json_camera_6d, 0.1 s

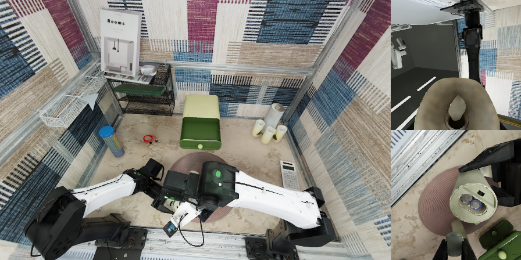R -4 236 532, -15 49 86, -69 -68 27, 16. L -60 287 616, 87 42 -26, 50 -72 48, 52. Camera 817, 1 -66 -75
{"right": {"position": [-0.004, 0.236, 0.532], "rotation": [-0.710, 0.548, -0.442, -0.687, -0.676, 0.266], "gripper": 0.016}, "left": {"position": [-0.060, 0.287, 0.616], "rotation": [-0.010, 0.546, 0.837, 0.498, -0.724, 0.478], "gripper": 0.052}}

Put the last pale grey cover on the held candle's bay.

{"right": {"position": [-0.017, 0.232, 0.519], "rotation": [-0.376, 0.795, -0.477, -0.908, -0.418, 0.018], "gripper": 0.000}, "left": {"position": [-0.060, 0.287, 0.616], "rotation": [-0.010, 0.548, 0.837, 0.498, -0.723, 0.479], "gripper": 0.011}}
